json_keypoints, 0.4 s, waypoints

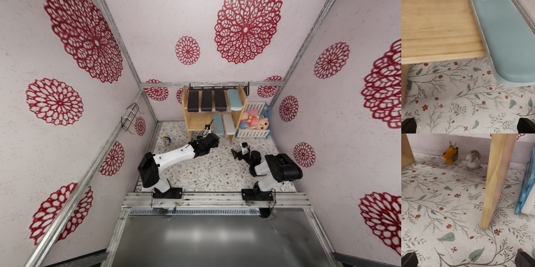R 322 -214 86, 86 43 -27, 45 -89 -1, 91. L 317 21 233, 83 -15 -54, -14 -99 7, 91. Camera -161 52 878, 63 3 -78, 2 -100 -2
{"right": {"points": [218.6, -265.8, 119.3, 296.7, -164.1, 86.8, 346.6, -263.7, 86.0]}, "left": {"points": [216.9, 39.6, 297.6, 308.9, -33.7, 237.0, 324.2, 76.4, 229.4]}}

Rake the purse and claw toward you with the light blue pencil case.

{"right": {"points": [218.6, -265.8, 119.0, 296.7, -164.1, 86.6, 346.6, -263.6, 85.8]}, "left": {"points": [249.8, -61.1, 345.7, 331.1, -114.1, 255.8, 328.4, -2.7, 256.8]}}
